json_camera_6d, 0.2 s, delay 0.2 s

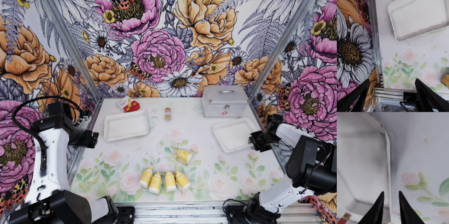R 470 189 819, -7 48 88, 27 85 -44, 30. L -373 129 648, -15 37 92, 98 15 9, 93. Camera 798, 0 -65 -76
{"right": {"position": [0.470, 0.189, 0.819], "rotation": [0.960, -0.207, 0.187, 0.271, 0.854, -0.444], "gripper": 0.030}, "left": {"position": [-0.373, 0.129, 0.648], "rotation": [0.105, -0.916, 0.387, 0.984, 0.152, 0.095], "gripper": 0.093}}

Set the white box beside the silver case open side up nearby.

{"right": {"position": [0.469, 0.192, 0.831], "rotation": [0.959, -0.212, 0.187, 0.275, 0.856, -0.437], "gripper": 0.030}, "left": {"position": [-0.373, 0.129, 0.648], "rotation": [0.104, -0.916, 0.387, 0.984, 0.151, 0.095], "gripper": 0.093}}
